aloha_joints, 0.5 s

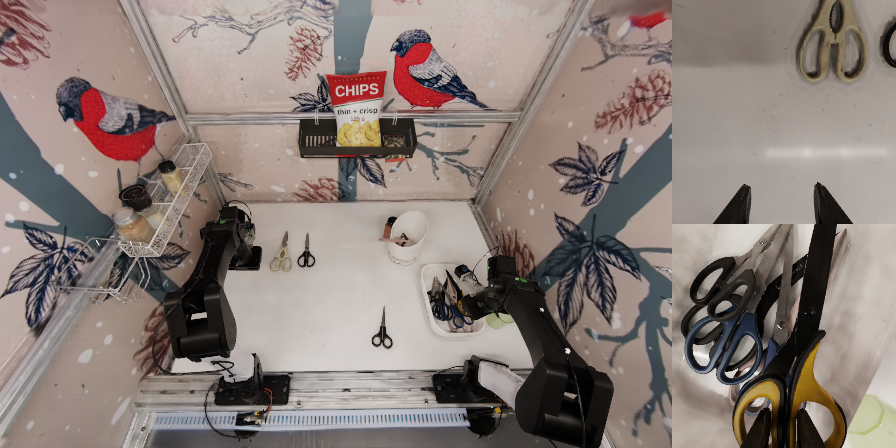R joints -13 61 40 -54 -6 -36, 203 -336 83, 26 4 -96, 36 -93 6, 15. L joints 8 90 75 -63 3 9, 319 342 138, 20 0 -98, -1 -100 0, 38. Camera -148 70 883, 65 0 -76, -1 -100 0
[0.145, 1.574, 1.315, -1.108, 0.057, 0.150, 0.44, -0.231, 1.069, 0.706, -0.951, -0.103, -0.622, 0.17]

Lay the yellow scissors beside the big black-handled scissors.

[0.145, 1.574, 1.315, -1.108, 0.057, 0.150, 0.44, -0.222, 1.045, 0.739, -1.004, -0.101, -0.616, 0.00]
